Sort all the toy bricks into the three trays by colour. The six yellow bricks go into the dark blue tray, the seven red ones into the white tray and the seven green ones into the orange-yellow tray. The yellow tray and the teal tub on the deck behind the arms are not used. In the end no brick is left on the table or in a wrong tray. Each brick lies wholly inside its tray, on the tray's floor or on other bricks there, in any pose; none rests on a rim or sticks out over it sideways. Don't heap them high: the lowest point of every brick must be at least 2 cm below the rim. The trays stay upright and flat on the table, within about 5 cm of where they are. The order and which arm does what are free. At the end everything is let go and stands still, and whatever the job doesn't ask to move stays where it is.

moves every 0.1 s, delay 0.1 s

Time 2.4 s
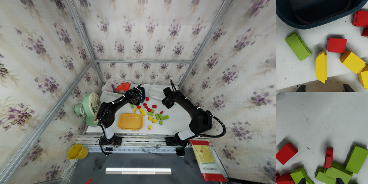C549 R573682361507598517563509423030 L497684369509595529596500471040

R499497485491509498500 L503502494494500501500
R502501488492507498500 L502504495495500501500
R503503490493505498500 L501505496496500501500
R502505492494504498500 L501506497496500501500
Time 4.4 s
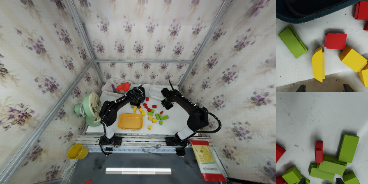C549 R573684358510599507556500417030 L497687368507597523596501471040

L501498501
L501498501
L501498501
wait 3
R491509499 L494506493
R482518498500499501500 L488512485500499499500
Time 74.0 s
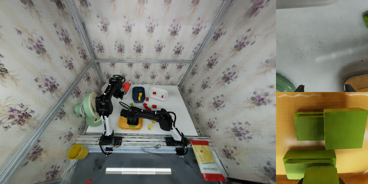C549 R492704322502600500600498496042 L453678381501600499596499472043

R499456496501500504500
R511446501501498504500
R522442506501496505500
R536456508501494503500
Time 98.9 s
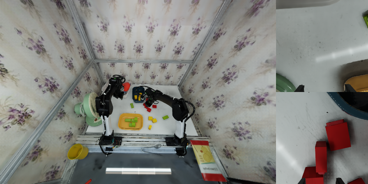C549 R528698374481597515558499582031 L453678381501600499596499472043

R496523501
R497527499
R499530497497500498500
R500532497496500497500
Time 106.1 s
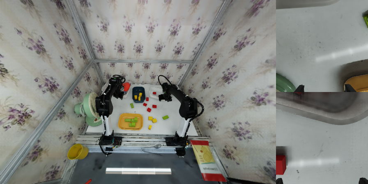C549 R577691381506599511600494499081 L453678381501600499596499472043

R503495457498482501500
R503496456498482501500
R504497456498482501500
R504498455498482501500
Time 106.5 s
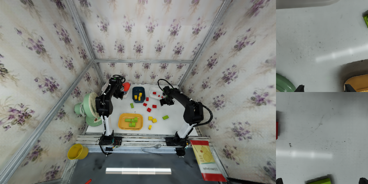C549 R578692367505600507599494515081 L453678381501600499596499472043

R504500455497483501500
R503502456496484501500
R502501468497488501500
R502502471497489501500
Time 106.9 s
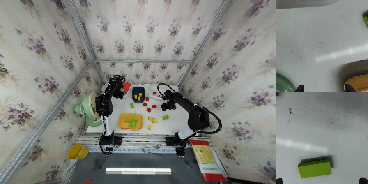C549 R578693354503600503596496529081 L453678381501600499596499472043

R502502473497490501500
R503502472497491501500
R502502475498492502500
R502502478498493502500
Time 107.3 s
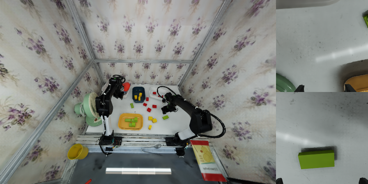C549 R579695348503600501594497535081 L453678381501600499596499472043

R502502481498494501500
R501503487499495501500
R501505490499496501500
R500506492500497501500
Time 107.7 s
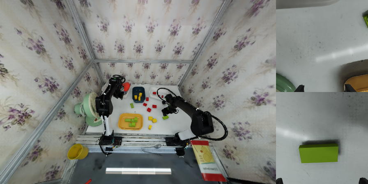C549 R579697346503600499593498537081 L453678381501600499596499472043

R500506493500497501500
R500507494
R500504494
R500502494
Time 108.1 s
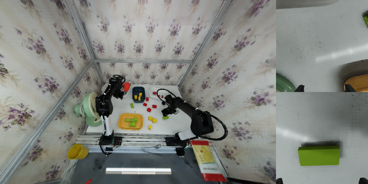C549 R579699346502600500593498538081 L453678381501600499596499472043

R501501493
R501501493
R501501492
R501501492
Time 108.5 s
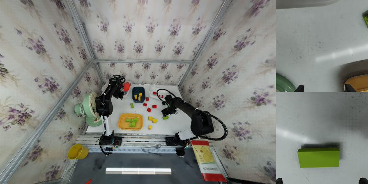C549 R579699346502600500592498538081 L453678381501600499596499472043

R501500493
R500498496
R500497498
R501498498
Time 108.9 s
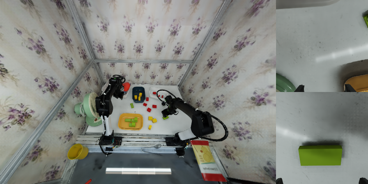C549 R579699345501600500592499540081 L453678381501600499596499472043

R501500498
R501500498
hold
hold
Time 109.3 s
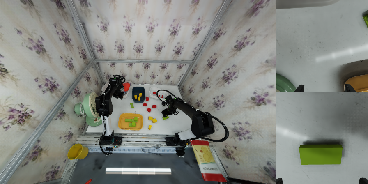C549 R579699344502600499592499540081 L453678381501600499596499472043

hold
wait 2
R500511500
R500520499
R500521500
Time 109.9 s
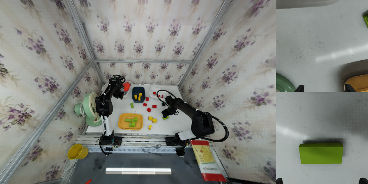C549 R579701343502600498592499540081 L453678381501600499596499472043

R498519505
R497517509
R498518508
R498517507
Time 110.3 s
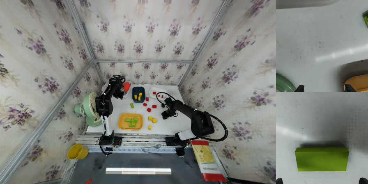C549 R579706342502600499592499540081 L453678381501600499596499472043

R498515506
R498514506
R499514505
R499513505
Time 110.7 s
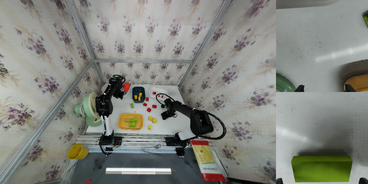C549 R579709343502600499592499540081 L453678381501600499596499472043

R499513505
R499510505
R499508504
R499506504
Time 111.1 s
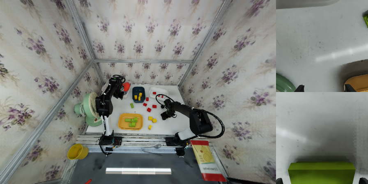C549 R579711343502600500592499540081 L453678381501600499596499472043

R499505503
R500505502
R500502501
hold
